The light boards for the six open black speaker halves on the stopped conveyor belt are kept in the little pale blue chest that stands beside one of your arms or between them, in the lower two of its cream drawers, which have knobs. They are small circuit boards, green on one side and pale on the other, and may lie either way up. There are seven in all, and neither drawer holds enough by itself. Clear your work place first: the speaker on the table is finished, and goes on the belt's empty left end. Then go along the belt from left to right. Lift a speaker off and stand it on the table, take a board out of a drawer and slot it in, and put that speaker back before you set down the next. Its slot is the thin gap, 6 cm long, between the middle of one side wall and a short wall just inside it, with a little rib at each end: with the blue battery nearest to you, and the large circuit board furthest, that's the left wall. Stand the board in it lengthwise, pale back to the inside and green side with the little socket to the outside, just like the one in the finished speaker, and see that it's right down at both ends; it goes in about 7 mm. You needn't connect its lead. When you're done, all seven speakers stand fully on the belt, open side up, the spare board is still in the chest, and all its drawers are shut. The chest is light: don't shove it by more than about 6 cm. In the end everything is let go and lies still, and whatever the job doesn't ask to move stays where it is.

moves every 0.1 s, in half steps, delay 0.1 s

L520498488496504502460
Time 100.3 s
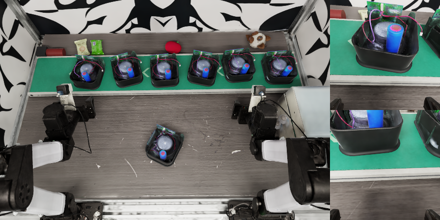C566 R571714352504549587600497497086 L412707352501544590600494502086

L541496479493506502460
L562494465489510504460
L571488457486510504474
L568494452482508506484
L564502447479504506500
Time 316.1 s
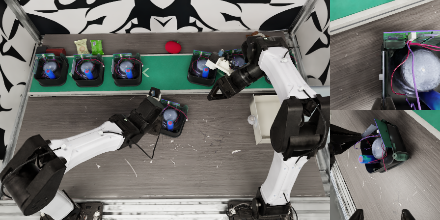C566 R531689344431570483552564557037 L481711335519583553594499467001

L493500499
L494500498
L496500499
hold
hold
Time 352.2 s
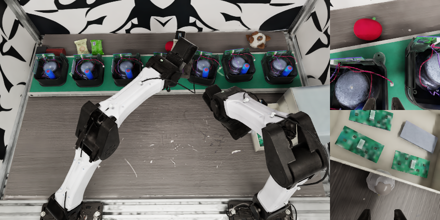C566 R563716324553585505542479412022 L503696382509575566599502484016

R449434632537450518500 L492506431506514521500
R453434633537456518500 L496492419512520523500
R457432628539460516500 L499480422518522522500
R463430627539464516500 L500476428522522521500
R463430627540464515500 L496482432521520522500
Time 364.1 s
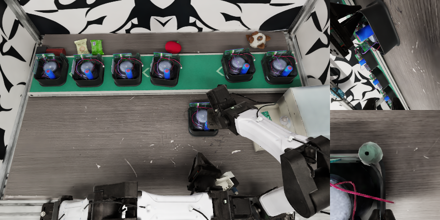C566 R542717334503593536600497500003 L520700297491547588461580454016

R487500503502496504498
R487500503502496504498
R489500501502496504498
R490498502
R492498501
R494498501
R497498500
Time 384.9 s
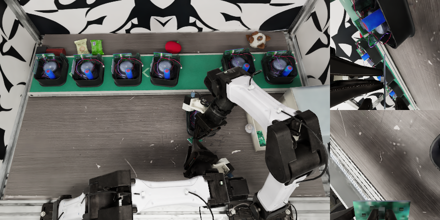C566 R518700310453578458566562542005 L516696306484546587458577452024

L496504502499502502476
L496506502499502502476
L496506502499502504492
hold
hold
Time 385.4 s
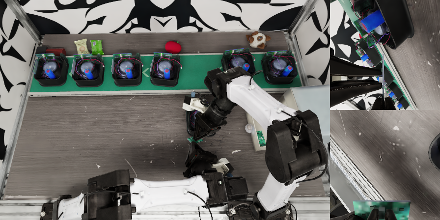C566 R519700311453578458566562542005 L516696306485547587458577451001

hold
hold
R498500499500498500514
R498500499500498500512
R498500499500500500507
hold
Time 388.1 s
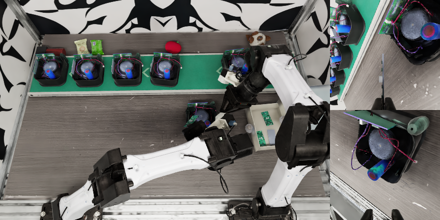C566 R542696333452584476582553522017 L513690319475569567549569447001

L500544513481460464500
L503544513480460461500
L509540515482460459500
L514536514481460456500
L517530511483460455500
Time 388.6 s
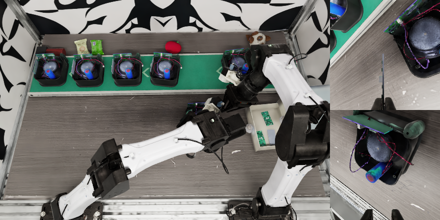C566 R543696334452585477582552522017 L510694325476579556574553458001

L521528509484460453500
L522526508484460453500
L522522508484460453500
L519520508484458453500
L518518507484458453500
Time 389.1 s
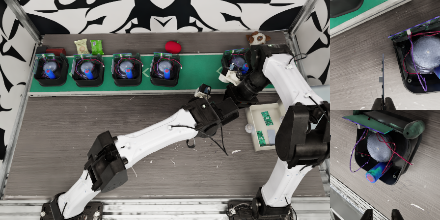C566 R543696334452585477582552522017 L510697329483587546592531477001

L516514505484460453500
L517516501487468459500
L520516498489476466500
L522518495492484472500
L525516495492490478500
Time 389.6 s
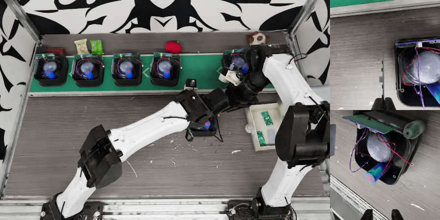C566 R543696334452585477582552522017 L509700332491592539599511497001

L521516494493494484500
L517514496493496486500
L515518494493498489500
L512516495495498491500
L514510493495500491500
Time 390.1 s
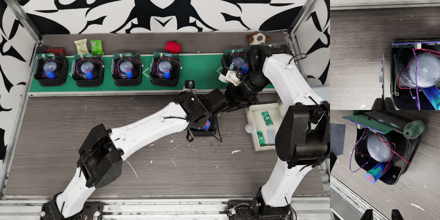C566 R543696334452585477582552522017 L510704332494592538600506501001

L514506493495500491500
L514500493496500492500
L511500493495500493500
L509498492495500493500
L509498492495500493500
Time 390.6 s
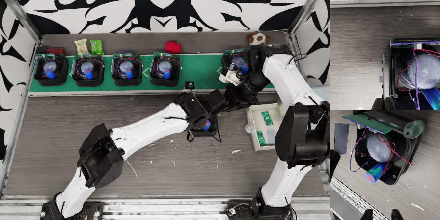C566 R543696334452585477582552522017 L510705332495592538600505501001

L507498495497500495500
L505498497
L501500498
hold
hold
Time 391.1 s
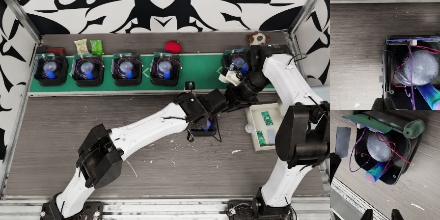C566 R543696334452585477582552522017 L512705331497593536600502501001

hold
L500502500
L502504501
L503506503501500498500
L503508503
L503510503
L506506502500500497500
L506504502
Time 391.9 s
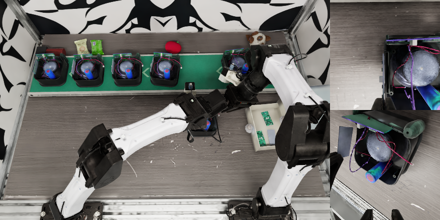C566 R543696334452585477582552522017 L512705331498593536600502501001

L504504501
L502504501
L500504500
L499504502
L499504502
L499504502
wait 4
L501504498
L504504498
L506504499
L510504500
L511504499
L511504499
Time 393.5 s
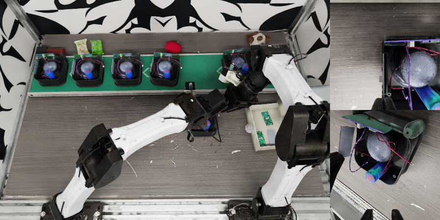C566 R543696334452585477582552522017 L512706332499593536600500502001

L510506498
L510508498
L508510499
L507514498
L500520497
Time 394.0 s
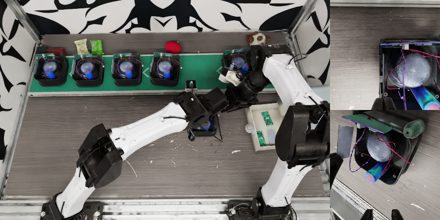C566 R543696334452585477582552522017 L514704332501593537600499502001

L497520497
L497514497
L497512497
L498512496
L498512496
L498512496
L497512497
L497512497
L498510499
L500508500
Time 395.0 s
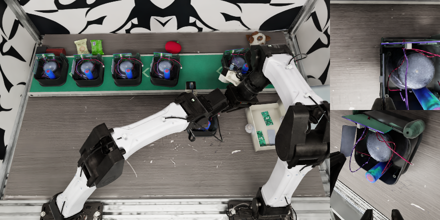C566 R543696334452585477582552522017 L513706332499593536600500502001

L500506500
L500506500
L500506500
L500506500
L500506500
L500506500
L500506500
L500506500
L500506500
L501506498
L501504498
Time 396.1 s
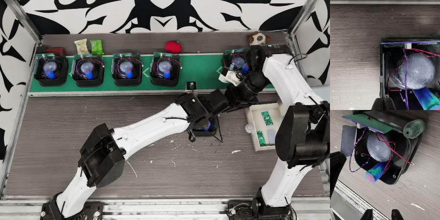C566 R543696334452585477582552522017 L513706332499593537600500502001

L500500497
L498494499
L498486499500502500500
L498478499
L498476499
L498474499
L494478498
L493480496
L488482495
L487484494
L487484494
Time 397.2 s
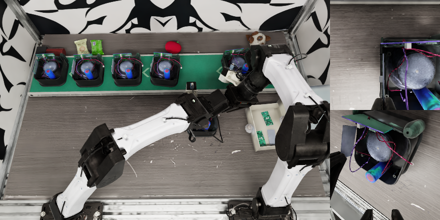C566 R543696334452585477582552522017 L513706332499593537600500502001

L487484494
L487484494
L487484494
L487484494
L487482494
L487484494
L487484494
L485476493
L482470493
L479464491
L478458492
L481458492
L481458492
L481458492
L481458492
L481458492
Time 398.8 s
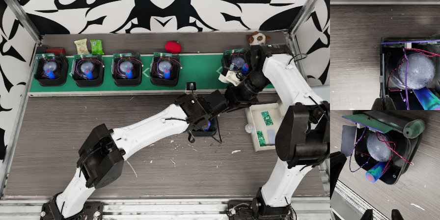C566 R543696334452585477582552522017 L513706332499593537600500501001

L483458496
L492458504505500494500
L499468507505500494500
L503484505504500495500
L506500505
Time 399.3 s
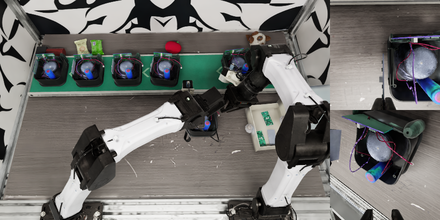C566 R543696334452585477582552522017 L510701330499593536600501501001

L506506505
L506504505
L505504504
L505504504
L505504504
L503504503
L503504503
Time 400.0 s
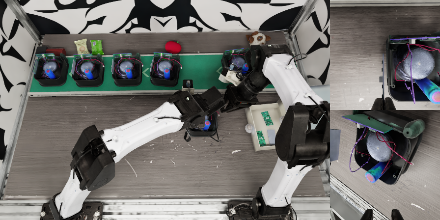C566 R543696334452585477582552522017 L510700331500593537600500501001

L502506501
L502506501
L502504501
L500504500
L500504500
L500504500
L500504500
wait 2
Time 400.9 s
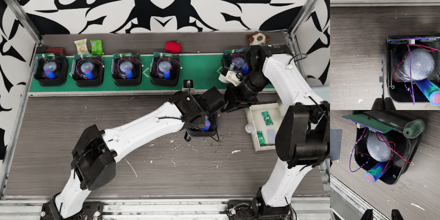C566 R543696334452585477582552522017 L510701331500593536600500501001

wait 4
L503508503
L507516504
L509522505499498502500
L509520505
L510516503
L506514502
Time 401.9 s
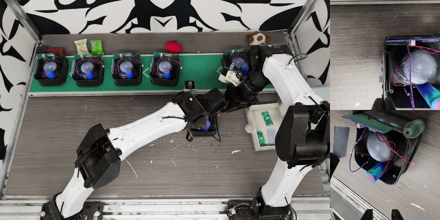C566 R543696334452585477582552522017 L511704331499593536600501501001

L506512502
L506514502
L503516500
L501516498
L498514496
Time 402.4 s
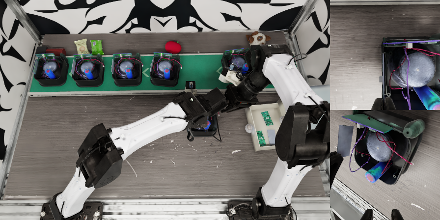C566 R543696334452585477582552522017 L513705332500593536600500501001

L497514495
L495514493
L495514493
L497512495
L498508496
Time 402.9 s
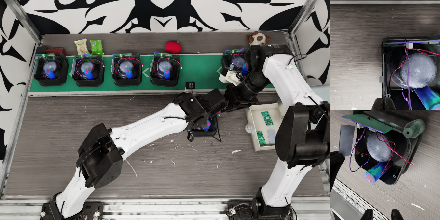C566 R543696334452585477582552522017 L512706332499593536600500501001

L500504497
L500504497
hold
hold
hold
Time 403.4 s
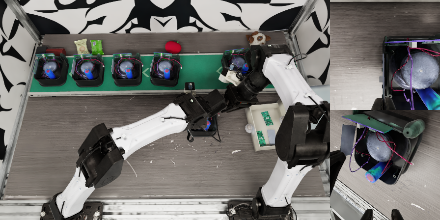C566 R543696334452585477582552522017 L512707332499593536600501502001

hold
L502500501
L503500500497500500500
L506500499
L510502498498502499500
L511502496
L510502498
L508502499
L508502499
L510504500
L509504502
L507506501
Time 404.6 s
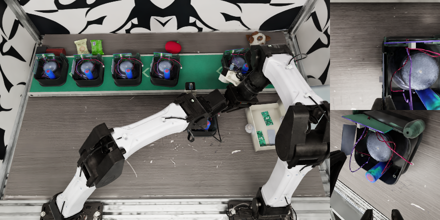C566 R543696334452585477582552522017 L513707332499593536600501502001

L503506500
L503496500
L503496497
L503496497
L504496495
L503496497
L503496497
L503496497
L503496497
L503496497
L502496501
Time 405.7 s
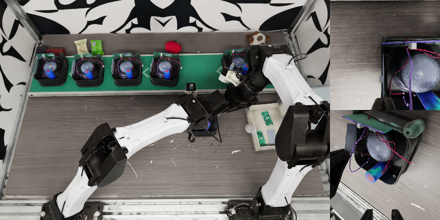C566 R543696334452585477582552522017 L513709332498593536600501502001

L500496503
L499496504
L500496503503502497500
L499498502504502498500
L499500502506502499500
L500502500506502499500
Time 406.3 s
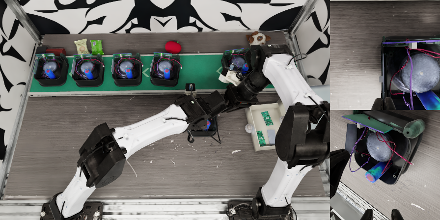C566 R543696334452585477582552522017 L513709332499593537600500501001

L500504500508502499500
L499504502512500502500
L499506502513500503500
L497506503514500501500
L497506503514498501500
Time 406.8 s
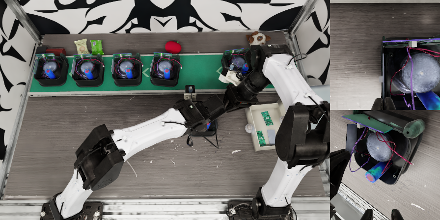C566 R543696334452585477582552522017 L513709332500591542600500501001

L499506502514498501500
L499506502512498502500
L497506500510498500500
L497506500508498499500
L498504499506498499500
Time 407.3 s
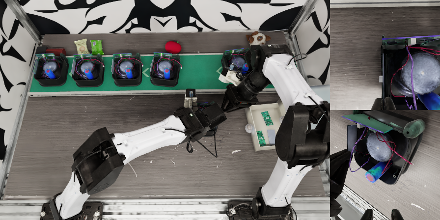C566 R543696334452585477582552522017 L513710331500587549600500500001

hold
hold
hold
hold
R499500502505504497505 L499502502500498500517
R497502500510508490505 L497502500500498500517
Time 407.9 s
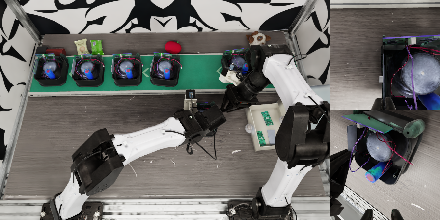C566 R543696334452585477582552522018 L513711331500586551600500500003

R496504502521514481500 L497500500502500501512
R495504509532520474500 L499496502
R492504516538522469500 L499482504
R494508526541526469500 L499470504
R498510534542528467500 L487448503
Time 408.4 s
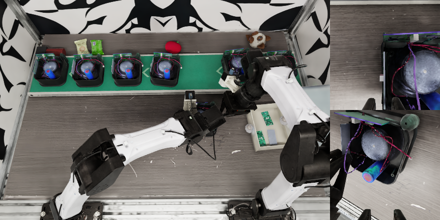C566 R542696330461592490589540521021 L512712330500587550600500500017

R501512537544530466500 L477428502502502501500
R502508538541530469500 L457418499
R502504538537526474500 L446414497503506497500
R504500539532524480500 L440424497501506498500
R504500537530520483500 L442446499499506502500
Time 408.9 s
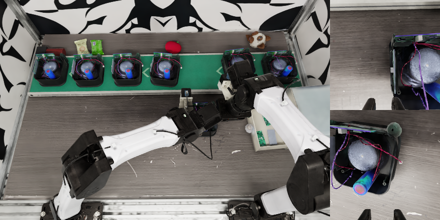C566 R541699330479597511597520516021 L507704329500587550600500499017

R505498532523516488500 L460468498499506502500
R503496528523516488500 L465478495497506503500
R500494528524514489500 L470476496499506502500
R498494524523514488500 L472470500
R498492524522512489500 L472466500
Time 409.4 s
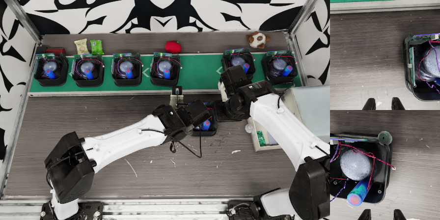C566 R541700331487597520599511511021 L501701328500588548600502497017

R500492526522514492500 L473466501
R501494524522512492500 L476468501501504498500
R501492524519512492500 L477472502
R497492526523512491500 L483474504
R497492526526514487500 L487478503
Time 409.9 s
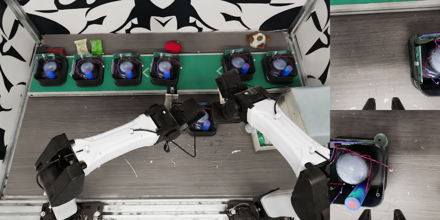C566 R541700331493596527600505508021 L497699328501588548600501497017

R498492524523512491500 L490478502
R500490526521512494500 L490480502
R503488528518510497500 L490478502
R501488524515508497500 L492480501
R499488523514506499500 L494488501
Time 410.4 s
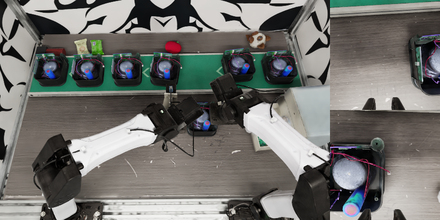C566 R541701331499595532600500504021 L496697328502588548600501496017

R498488522513506500500 L497496500
R499490517510504500500
R498494512507502501500
R498496506
hold
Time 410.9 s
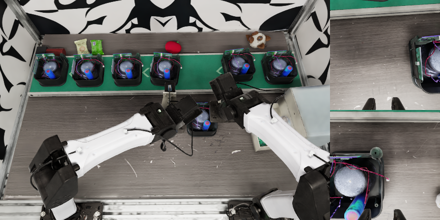C566 R541699334500593537600499502021 L496696328502588548600501495017

hold
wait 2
R500522500
R499542502
R497558503
R495560506
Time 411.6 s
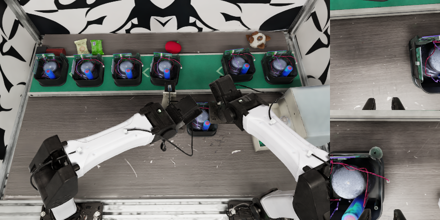C566 R541702334500593537600499502021 L496696328502588548600501495017

R494556511
R494548511
R494540511
R492534509
R495532506
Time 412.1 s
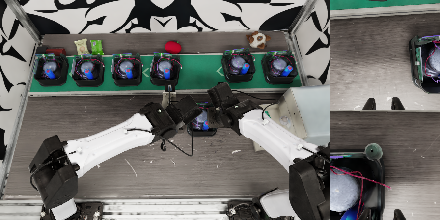C566 R541711334500593538600499502021 L496696328502588548600501495017

R496532505
R497530503
R499530502
R500532500
R500530500
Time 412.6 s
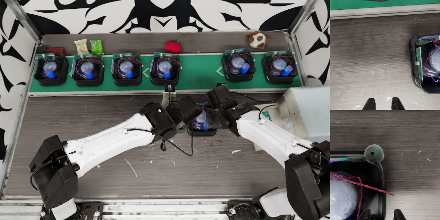C566 R540714335499592539600500502021 L496696328502588548600501495017

R500524500
R500518500
R500516500
R501516498
R500516497
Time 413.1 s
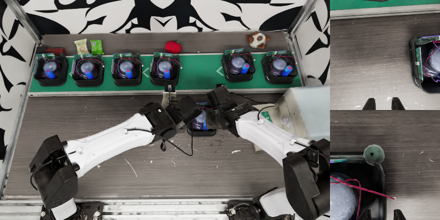C566 R540715335499592539600500502021 L496695328502588548600501495017

R500514497
R500508497
hold
hold
hold
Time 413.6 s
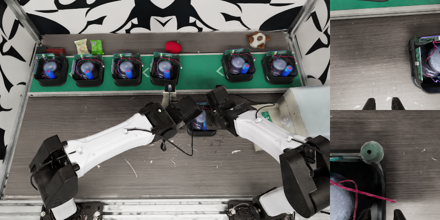C566 R540717334500593537600499502021 L496696328502588548600501495017

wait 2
R500500500500502500478
R500500500500502500478
R500500500500502500493
hold
R500488500
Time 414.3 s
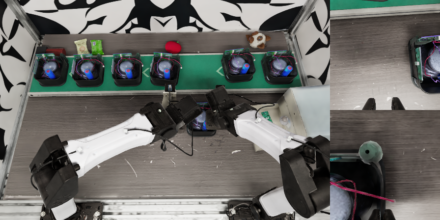C566 R540717334500593537600499501003 L496696328502588548600501495017

R500476500
R500452500
R499428502
R498408512
R497388529507498504498
R496384561513498506498
R498392584516498508498
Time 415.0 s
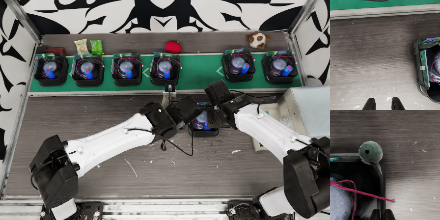C566 R541710333504595531600496502003 L496696328502588548600501495017

R501418571515498507498
R503450575509498505498
R503468578505496504498
R502468592506496505498
R501462607512498507498
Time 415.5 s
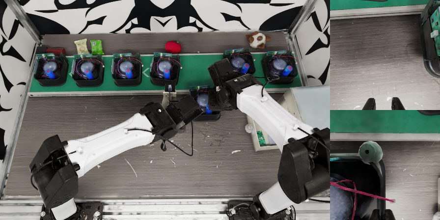C566 R542703346504595532600495501003 L496696328502588548600501495017

R500458611515498510498
R497460608514498509498
R495464607514496509497
R495468607511496509498
R493466603511496509498
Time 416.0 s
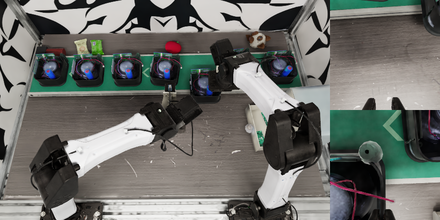C566 R543703364505595532600495500003 L496696328502588548600501495017

R491468599511496509498
R493468587512496507498
R491468570511494509498
R493474556511494509498
R495478547511496509498
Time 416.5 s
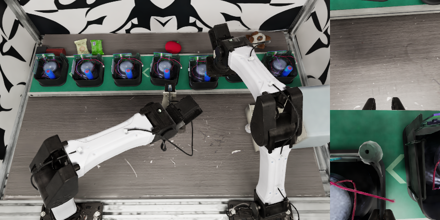C566 R542706379504595532600495501003 L496696328502588548600501495017

R494474539511496509498
R495476535514498509498
R494480529512498507497
R497484526512498507498
R497490526512498507498
